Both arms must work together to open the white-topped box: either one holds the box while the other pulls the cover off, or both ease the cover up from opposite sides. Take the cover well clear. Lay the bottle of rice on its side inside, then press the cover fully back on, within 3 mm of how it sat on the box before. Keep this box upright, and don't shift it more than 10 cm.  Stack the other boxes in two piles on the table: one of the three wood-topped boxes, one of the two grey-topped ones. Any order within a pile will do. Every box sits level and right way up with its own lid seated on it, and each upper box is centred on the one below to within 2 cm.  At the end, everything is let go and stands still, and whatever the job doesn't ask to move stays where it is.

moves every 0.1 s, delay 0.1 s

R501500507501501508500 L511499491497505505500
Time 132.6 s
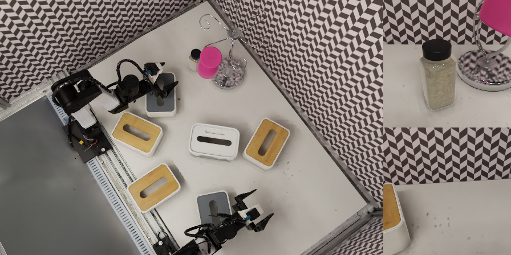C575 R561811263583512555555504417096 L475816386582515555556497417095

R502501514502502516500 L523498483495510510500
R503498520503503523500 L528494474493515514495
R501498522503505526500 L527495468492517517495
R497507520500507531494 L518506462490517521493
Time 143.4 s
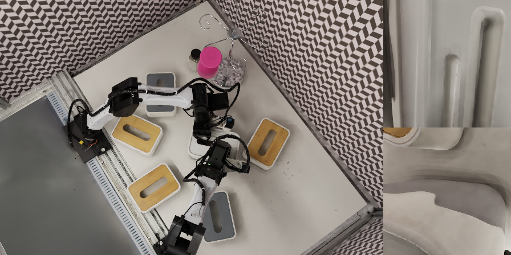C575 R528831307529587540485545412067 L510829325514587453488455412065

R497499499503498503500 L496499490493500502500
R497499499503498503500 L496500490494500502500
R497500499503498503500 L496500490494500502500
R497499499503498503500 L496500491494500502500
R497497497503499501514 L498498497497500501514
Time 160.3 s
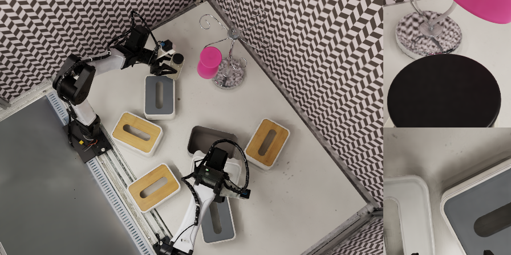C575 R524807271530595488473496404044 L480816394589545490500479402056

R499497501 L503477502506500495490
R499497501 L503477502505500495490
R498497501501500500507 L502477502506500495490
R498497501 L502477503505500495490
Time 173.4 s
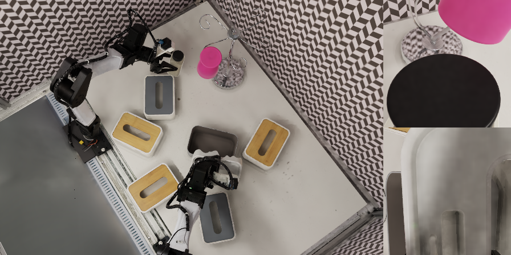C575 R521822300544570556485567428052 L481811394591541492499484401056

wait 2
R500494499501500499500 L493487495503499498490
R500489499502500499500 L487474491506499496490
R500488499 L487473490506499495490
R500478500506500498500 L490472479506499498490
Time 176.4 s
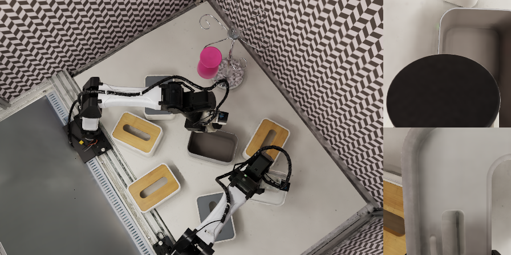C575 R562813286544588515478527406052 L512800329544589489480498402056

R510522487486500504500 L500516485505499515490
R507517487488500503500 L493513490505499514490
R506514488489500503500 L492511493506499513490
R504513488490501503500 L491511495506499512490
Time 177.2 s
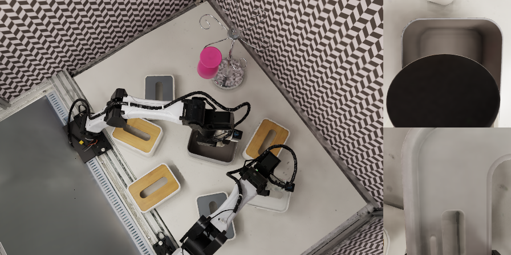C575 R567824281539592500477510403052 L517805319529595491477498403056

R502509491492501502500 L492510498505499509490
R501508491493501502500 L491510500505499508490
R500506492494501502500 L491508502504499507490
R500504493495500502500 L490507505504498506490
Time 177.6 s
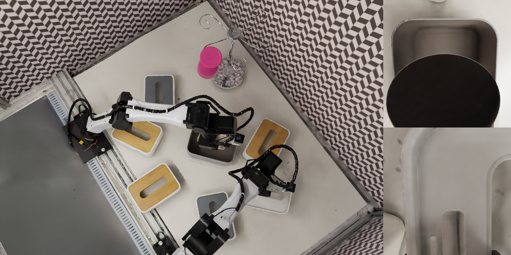C575 R568826280539592497476507403052 L518806316525596492476498403056

R499503494495500502500 L491505506504498505490
R499503494495500502500 L492505506504498504490
R499503495495500502500 L493505505504498504490
R499503495495501502500 L494505504503499504490
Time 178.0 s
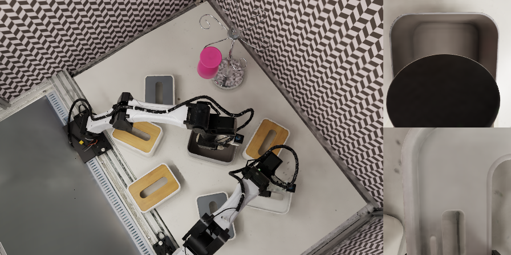C575 R568826279539592496476506403052 L517806317524597493477499403056

R499502496496501502500 L495504503502499503490
R499501496 L497503501
R499499498
hold
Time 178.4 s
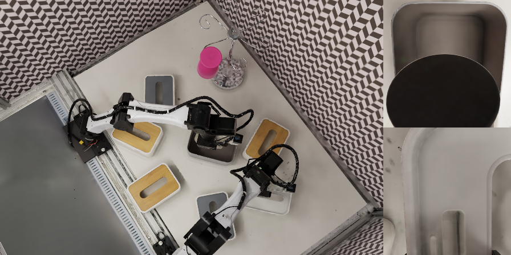C575 R568827278537593493476502403052 L515807318521598495478500402056

hold
hold
hold
hold
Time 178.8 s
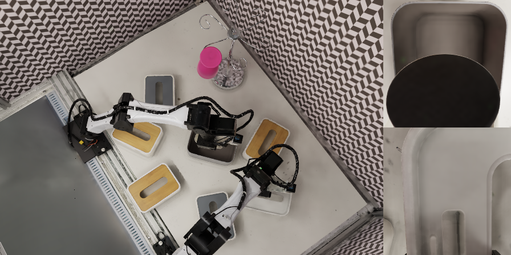C575 R567826278537593492476501403052 L515807318521598496478500402056

R500505500498500501500 L499510501500501503490
R500509499496500502500 L498521501501501505490
R499514499495500502500 L498535501501501509490
R498516498495500503500 L499547501502501512490
R498511499497500502500 L501539500501501509490
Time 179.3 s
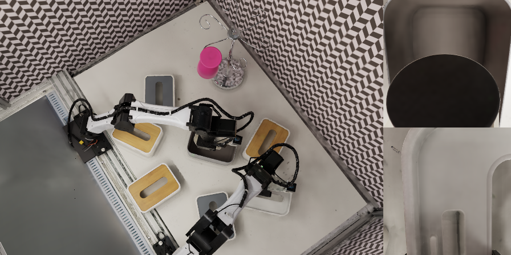C575 R568829278535593489476498403052 L515813318516599496478500402056

R498510500497500502500 L500535501501501508490
R498509501 L501525501501501506490
R498509501498500502500 L501523501500501505490
R498510500 L502525501500501505490
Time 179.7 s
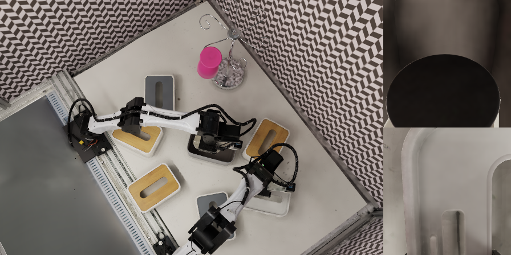C575 R568833278533593486476495403052 L514823318507600497478499402056

R499509500498500502500 L501521501500501504490
R498508501 L502515501500501503490
R498506501 L502512501
R498505501 L502511501500501502490
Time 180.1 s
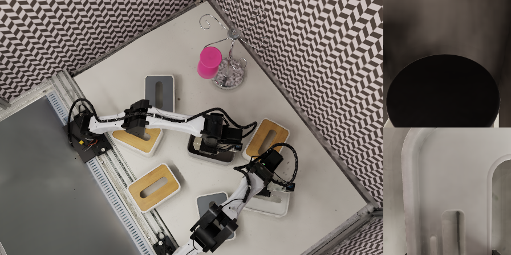C575 R568836277532594485476492403052 L514830317501600498478498402056

R498505501499500501500 L501510501
R498506501 L501511501500501502490
R498506501 L501509501
R498505500 L500508501
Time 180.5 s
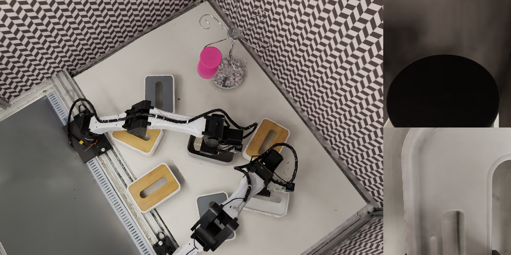C575 R568837277531594484476491403052 L514833317500600498478498402056

R498504501499500501500 L500506501
R498504501 L500505502
R498504501 L500505501
R498504500499500501517 L500505501500501501514
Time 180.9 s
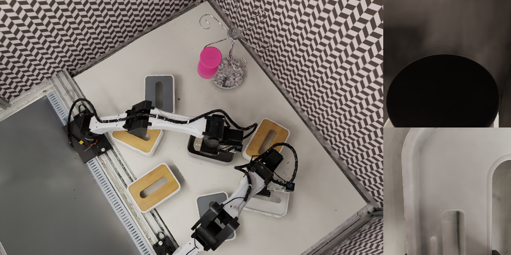C575 R568837277531594483476491403052 L514833317500600498478498402056

R498504500500500501517 L500504501500501501512
R498503500500500500512 L500504501500501501511
R498502500 L500503501
R499502500
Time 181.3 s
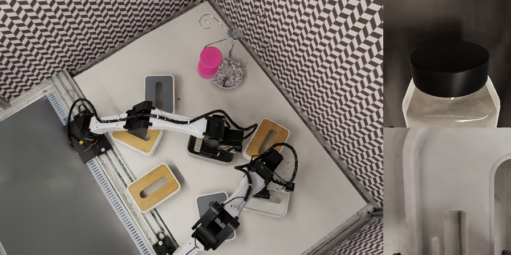C575 R568838277530594483476490403068 L514834317499600498477498403068

R499502500
R498502499
R498502499
R498501499
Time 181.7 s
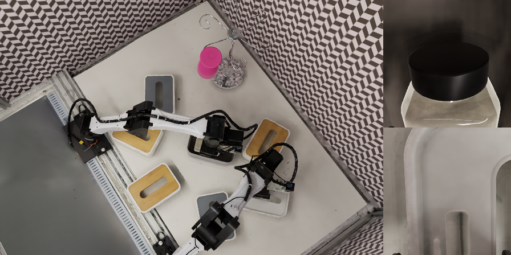C575 R568838277531594483476490403068 L514834317499600498477498403068

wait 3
R499483502503500498500 L501484500499500497500
R497467502506499495500 L501469500499500493500
R494457490508499494500 L502454499499500490500
R491449478511498492500 L501439499498500486500
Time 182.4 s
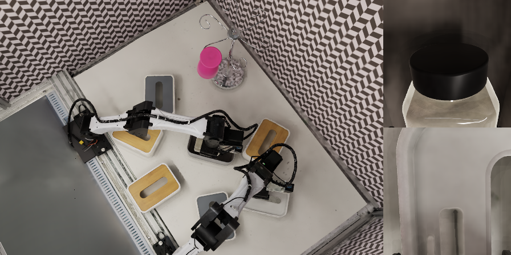C575 R567837276531594483475491403068 L515833317500600498477498403068

R493459472511498493500 L489438506498498488500
R497474472510498494500 L475445511498497492500
R501488480508498496500 L470461512499497497500
R501495488507496497500 L468476516499497499500
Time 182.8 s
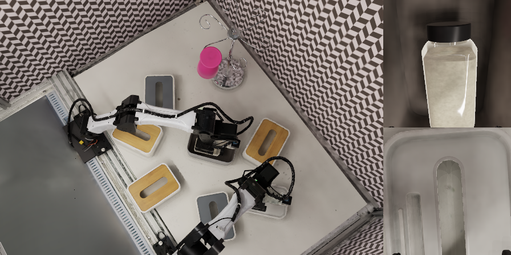C575 R563826266537592490474500403068 L511818318509600497477499403068

R501494494507496497500 L464486519499496501500
R502490494508496497500 L458490521499495502500
R504488498507497497500 L472487515498496499500
R504488500506497497500 L474486514498496497500
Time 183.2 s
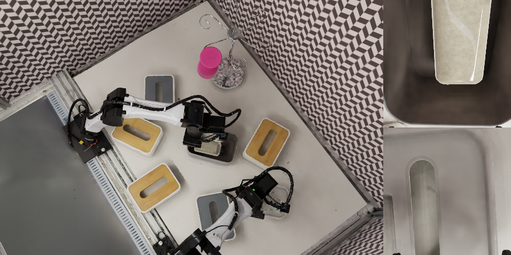C575 R562828261538592492475503403068 L498816324503600498480499402068

R503489502506497497500 L471490514498496497500
R501491499505497498500 L460494517498495499500
R502490500505497498500 L472491513499496497500
R503489502505497498500 L474491514499495495500
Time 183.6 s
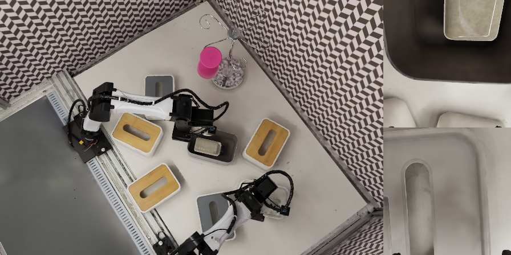C575 R562827260539592494475504403068 L489816327501600497484498401068

R503490504504497498500 L472495515499495494500
R502491504504497499500 L462499519499493495500
R502491503504497499500 L472496515499494495500
R502491504504497499500 L475495514500494493500
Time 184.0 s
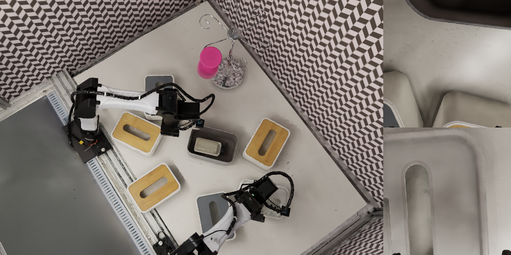C575 R562827260539592495476506403068 L477816333502600497490498401068

R502492503503498498500 L473498514500494492500
R502495503 L464501516500493493500
R501498502 L473497514501494494500
L480496510501495493500
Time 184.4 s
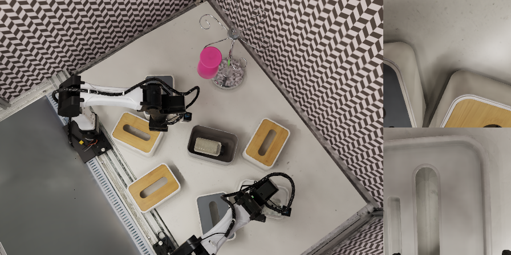C575 R563825261541591499477509403068 L467816337506600498496498400068

L482499508501496495500
L479502508501495496500
L481499507501495496500
L485498506501496496500
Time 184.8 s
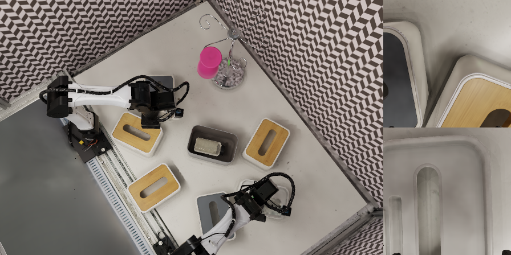C575 R563825261541591499478509403068 L461816339509600498499498400068

L487499506501496497500
L488500506501496497500
L488501505501497498500
L488500505501497497500
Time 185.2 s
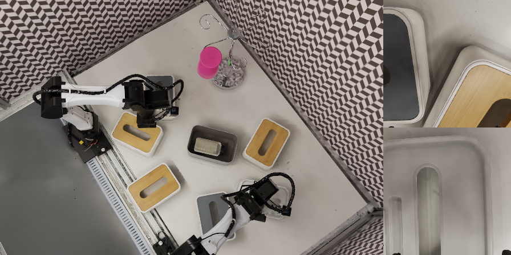C575 R563825261541591499478509403068 L458816340511599499501499400068

L489500505501497497500
L491500505501497497500
L494499504501498498500
L496500503
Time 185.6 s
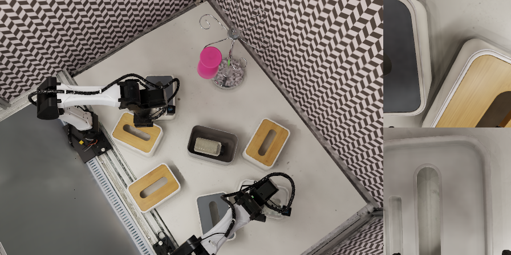C575 R563825261541591499478509403068 L455816340512599499503499400068

L497500503
L497500503
L497500503
L497500502
L498499502
hold
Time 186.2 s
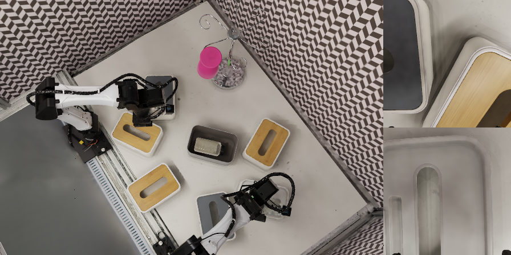C575 R563825261541591499478509403068 L454816341513599500503499400068

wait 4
R501511494498499503500
R502519490496498504500
R502520491496497504500
R502524494495497506500
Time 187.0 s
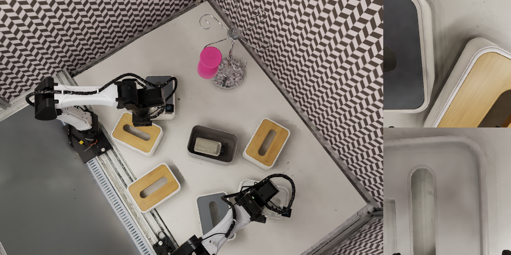C575 R563825260540592498477508403068 L454816341513599500504500400068

R501523499496498506500
R502522501497498506500
R502518501497499505500
R503511502499499503500
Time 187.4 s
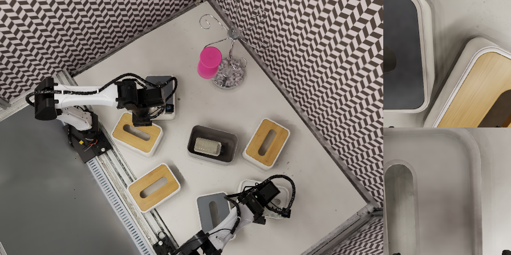C575 R563832258535593494478502402068 L454816341513599500504500400068

R504509503499499503500
R505508503
R505510503499499503500
R505510503499499503500
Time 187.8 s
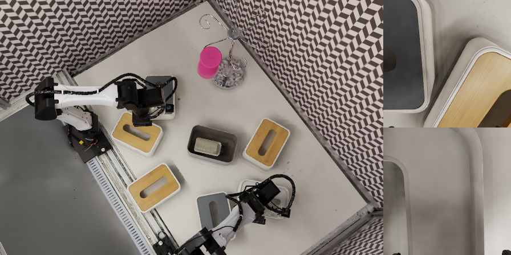C575 R563835257533594492478499402068 L454816341513599500504500400068

R505509503499499503500
R504506503
R504503503
R504501503
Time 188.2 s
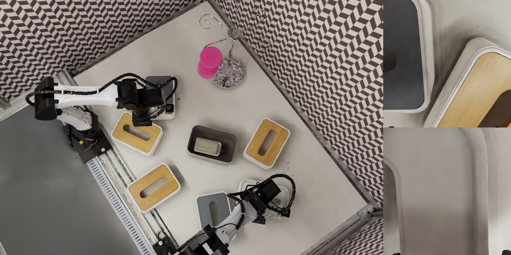C575 R563838257531595490478497403068 L454816341513599500504500400068

R504501503
R504501503
R503501503
R500502502501499501495
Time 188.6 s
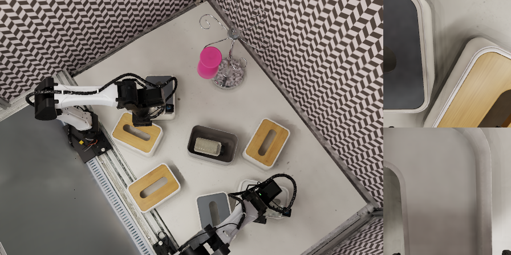C575 R564838257531595491478498402068 L454816341513599500504500400068

R499501501500499501495
R499501500500500501494
R499501499500500500494
R499501499500500500494
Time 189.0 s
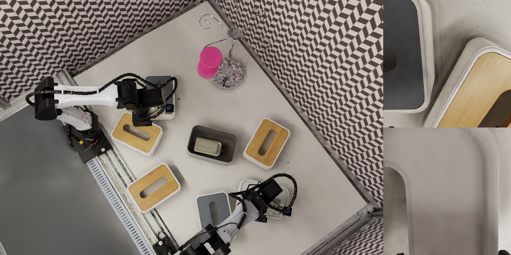C575 R564838258531595491479498402063 L454816341513599500504500400068

R499500499500500500494
R499500499500500500494
R499500499500500500494
R499500499500500500494
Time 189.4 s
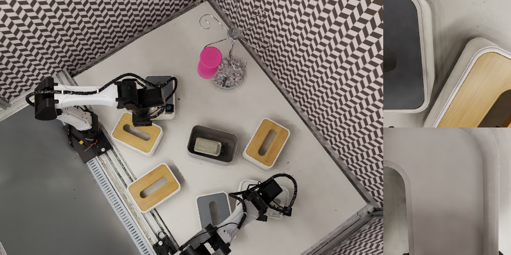C575 R564838258530595491479498402054 L454816341513599500504500400068

R499500499500500500494
R499500500500500500494
R499500500500500500495
R499500500500500500495
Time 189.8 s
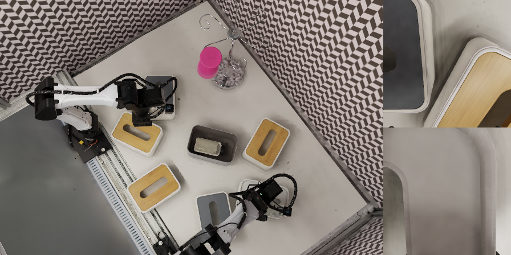C575 R564838258530595491479498402050 L454816341513599500504500400068

R499500500500500500507
hold
hold
hold
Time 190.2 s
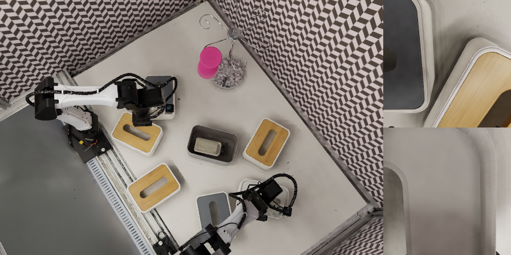C575 R564838258530595491479498402050 L454816341513599500504500400068

R500485500503500497500
R500469500506500493500
R494448506509501490500
R490430514512501487500
R478430525512502490500
R466438534510503495500
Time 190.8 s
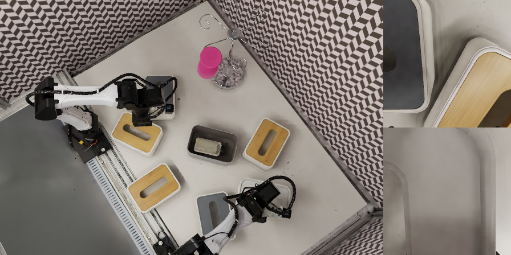C575 R563828258537593497479505402050 L454816341513599500504500400068

R464454535506505500500
R465466529504507502500
R467473521502508503500
R477481511500508502500
